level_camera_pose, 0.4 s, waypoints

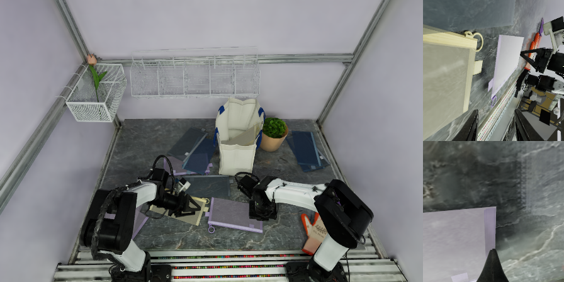R 211 884 312, 15 99 -1, 98 -15 -13, 0. L -63 835 324, 84 54 -9, 55 -84 4, 41. Camera 900, 0 78 63, 100 0 0
R553721328515599499598485487000 L484709331584554491555416504041

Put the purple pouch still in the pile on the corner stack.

R552723328515599498598485486000 L494711336584554488553416493042
